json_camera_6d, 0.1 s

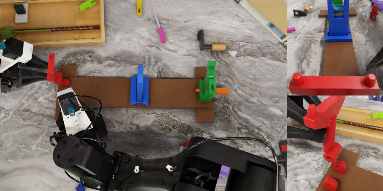R -158 20 804, -39 -71 59, 92 -36 17, 28. L -207 -51 801, 94 13 32, -2 95 -31, 15. Camera 834, 3 -36 -93
{"right": {"position": [-0.158, 0.020, 0.804], "rotation": [-0.092, -0.609, -0.788, 0.917, -0.361, 0.172], "gripper": 0.028}, "left": {"position": [-0.207, -0.051, 0.801], "rotation": [0.343, -0.282, -0.896, -0.025, 0.951, -0.308], "gripper": 0.015}}

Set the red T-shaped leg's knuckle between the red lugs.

{"right": {"position": [-0.158, 0.020, 0.804], "rotation": [-0.092, -0.609, -0.787, 0.916, -0.361, 0.173], "gripper": 0.029}, "left": {"position": [-0.201, -0.042, 0.805], "rotation": [0.281, -0.349, -0.894, -0.011, 0.931, -0.366], "gripper": 0.000}}
